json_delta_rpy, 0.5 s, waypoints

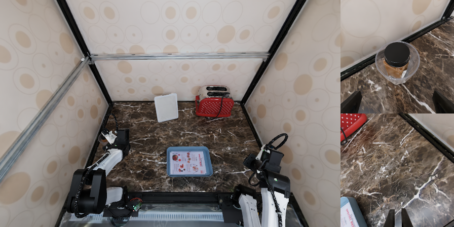R 159 -363 174, 61 -22 -76, -56 -80 -22, 9. L 301 416 109, 48 69 -53, 82 -58 -1, 93. Camera -125 48 884, 64 1 -76, 0 -100 0

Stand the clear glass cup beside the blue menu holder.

{"right": {"grip": 0.09}, "left": {"position": {"x": 41.9, "y": 57.6, "z": -48.3}, "rotation": {"roll": -0.5, "pitch": 0.4, "yaw": -0.7}, "grip": 1.00}}
